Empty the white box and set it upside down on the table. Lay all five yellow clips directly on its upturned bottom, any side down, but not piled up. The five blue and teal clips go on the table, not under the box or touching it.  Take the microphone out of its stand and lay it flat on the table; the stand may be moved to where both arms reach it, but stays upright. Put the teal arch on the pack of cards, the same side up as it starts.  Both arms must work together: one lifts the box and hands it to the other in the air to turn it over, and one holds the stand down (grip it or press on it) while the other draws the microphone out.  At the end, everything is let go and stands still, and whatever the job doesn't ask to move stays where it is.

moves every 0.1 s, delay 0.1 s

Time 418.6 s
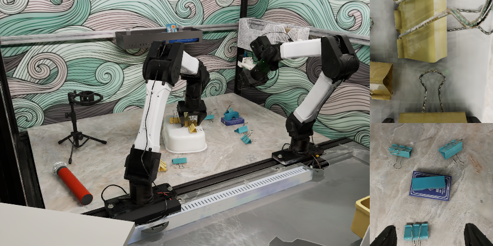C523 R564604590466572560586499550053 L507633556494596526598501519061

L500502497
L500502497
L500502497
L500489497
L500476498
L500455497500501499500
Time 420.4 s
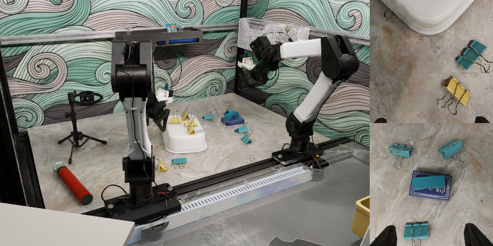C523 R564604590466573560586499550053 L474618512519596521576499436074

L484499448503546497500
L497497465503534497500
L505495478503523496500
L510494488502514496500
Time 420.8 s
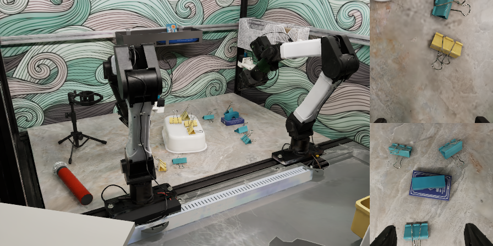C523 R564604590466573560586499550053 L466619500526596515551500414074

L510493492502507496500
L509494494501504496500
L508494494501502496500
L507495495500501497500
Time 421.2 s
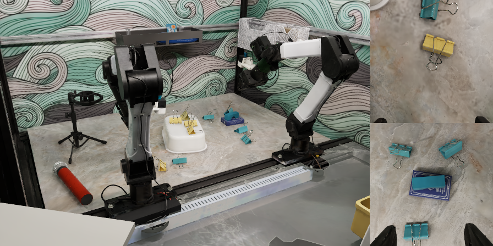C523 R564604590466573560586499550053 L467619498528595513540501408074

L505497497
L502498498
L501499500
hold
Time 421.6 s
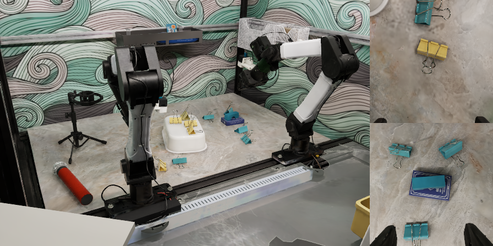C523 R564604590466573560586499550053 L468618497531594513539500408074

hold
L499500502
L499500501
L498500501
L499500501
L499500501
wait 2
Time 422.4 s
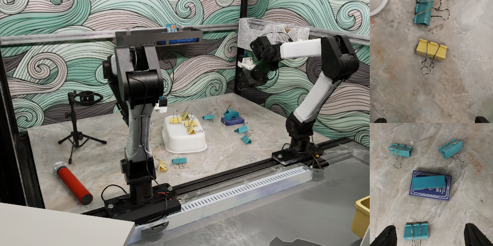C523 R564604590466573560586499550053 L468618497531594513539499408074

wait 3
L504508503500503502500
L508516504500507503500
L516532505499513505500
L519544506497517507500
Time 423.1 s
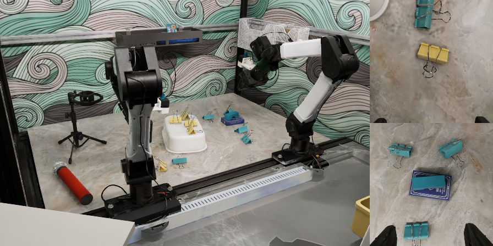C523 R564604590466573560586499550053 L471620498531594513535501406074

L520553508497519508500
L519557512498518509500
L513552512500512508500
L508546512501507506500
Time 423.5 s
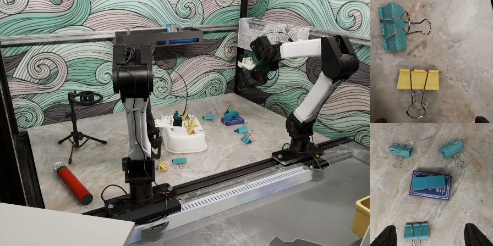C523 R564604590466573560586499550053 L479635498528596501514497401074

L503537511502502504500
L501533509502500503500
L501525506502499503500
L501520504
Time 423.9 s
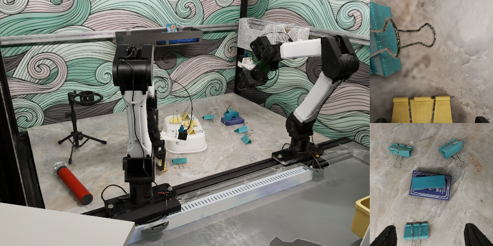C523 R564604589466573560586499550053 L482646500525597500510497401074

L499512503
L498509501
L498507498
L498507495497500502500
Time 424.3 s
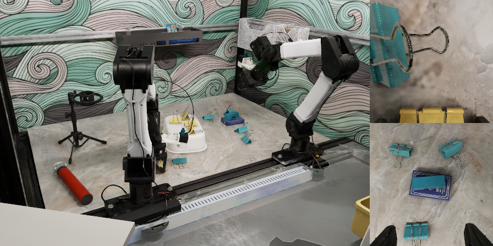C523 R564604589466573560586499550053 L482648502525597503511501401074

L498507494497500501464
L498507494497500501464
L498506494497501501481
L498505495498501501490
